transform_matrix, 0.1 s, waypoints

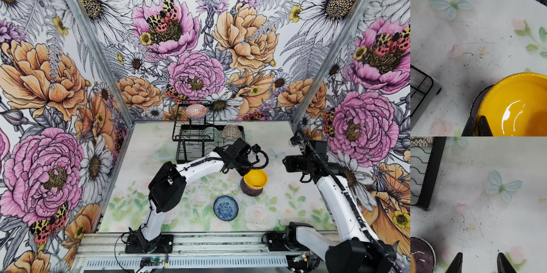R 294 -320 205, 63 5 -77, 8 -100 -1, 33. L 295 -149 148, 18 -63 -75, -89 -43 14, 5. Camera -129 70 892, 64 -1 -77, -1 -100 0
right matrix: 0.771 0.079 0.631 0.294 0.058 -0.997 0.054 -0.320 0.634 -0.005 -0.774 0.205; gripper: 0.033
left matrix: 0.412 -0.893 0.183 0.295 -0.645 -0.427 -0.634 -0.149 0.644 0.143 -0.751 0.148; gripper: 0.005

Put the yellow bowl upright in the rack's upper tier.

right matrix: 0.809 0.088 0.582 0.283 0.025 -0.993 0.117 -0.299 0.588 -0.080 -0.805 0.182; gripper: 0.034
left matrix: 0.410 -0.895 0.176 0.309 -0.654 -0.423 -0.627 -0.128 0.636 0.142 -0.759 0.172; gripper: 0.000
